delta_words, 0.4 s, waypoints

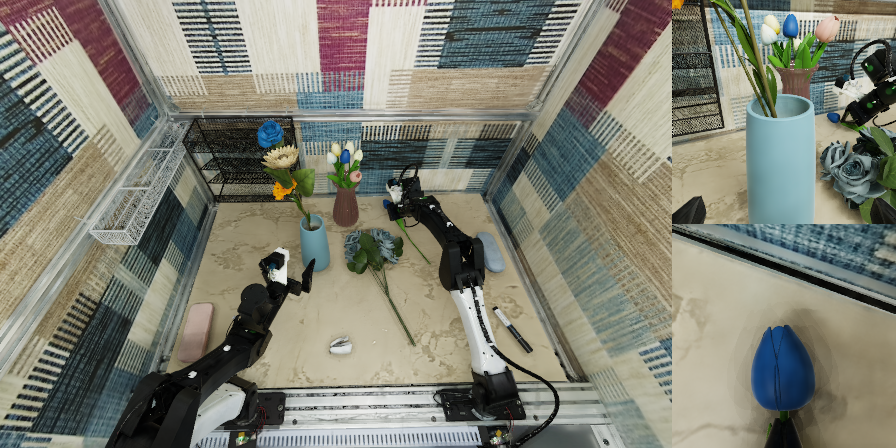R 208 851 741, -25 77 59, 92 0 38, 2. L -121 668 413, 38 1 93, 93 0 -38, 90. Camera 870, -1 78 62, 100 2 0

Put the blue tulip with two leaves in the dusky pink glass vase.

R left 3 up 50 near 6 tipaway 8 tipleft 3 close 2 L open 1
